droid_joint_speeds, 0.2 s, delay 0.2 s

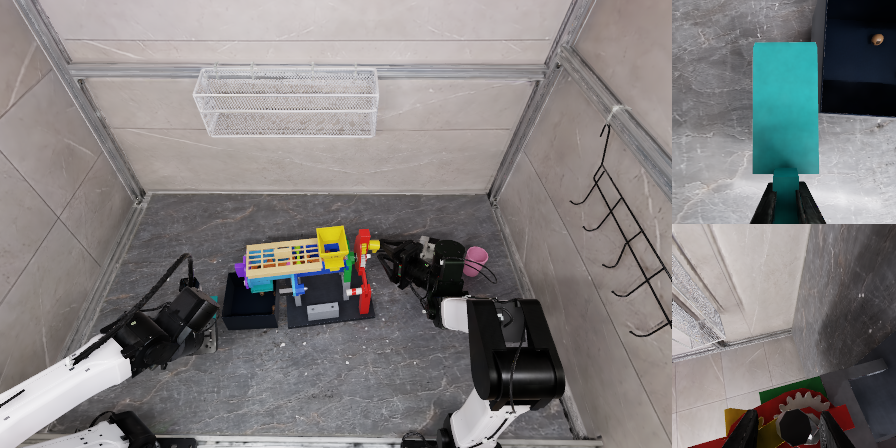R joints 1 96 36 43 -41 88, 414 -186 150, 70 68 -22, -27 -3 -96, 39. L joints -36 61 39 -47 -19 -39, 216 215 110, 47 6 -88, 13 -99 1, 14. Camera -115 -77 873, 65 1 -76, 1 -100 0

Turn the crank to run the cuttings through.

[0.00, 0.00, 0.00, 0.01, 0.01, 0.00, 0.57, -0.09, 0.06, 0.03, -0.02, -0.05, -0.09, 1.00]
